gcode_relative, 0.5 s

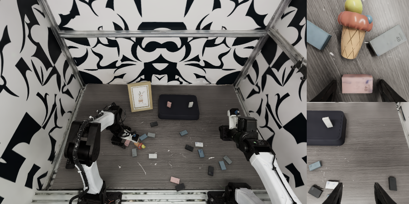R 289 -309 172, 71 -1 -71, -1 -100 0, 46. L 293 208 14, -12 -32 -94, -94 35 0, 65. Camera -112 65 900, 62 -1 -79, -1 -100 1

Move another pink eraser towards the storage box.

T1 G91 G1 X0.0 Y0.0 Z0.0 A0.0 B0.0 C0.0 S45.7
T2 G91 G1 X0.0 Y1.0 Z14.8 A-0.2 B0.0 C0.7 S34.3
